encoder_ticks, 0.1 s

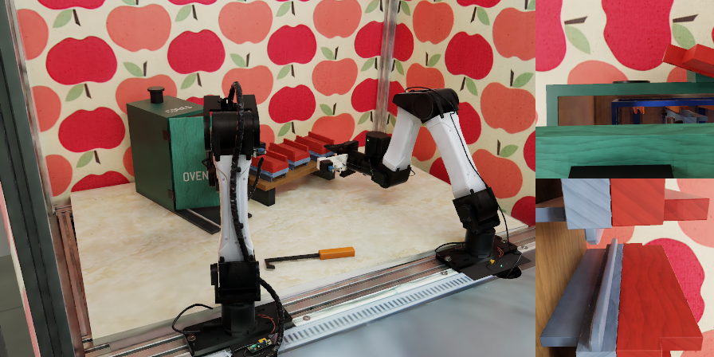R joints 7 126 49 78 -11 -90, 518 -210 103, 95 31 0, 0 0 100, 30. L joints -20 95 40 55 -13 91, 457 180 210, 99 -12 0, 0 1 -100, 50. Camera -699 577 632, 83 -40 -40, -43 -90 0
2123,3481,2602,2931,1919,1026,30,1825,3129,2507,2675,1901,3082,50

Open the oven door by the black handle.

2123,3481,2602,2931,1919,1026,15,1904,3014,2392,2671,2088,3079,47
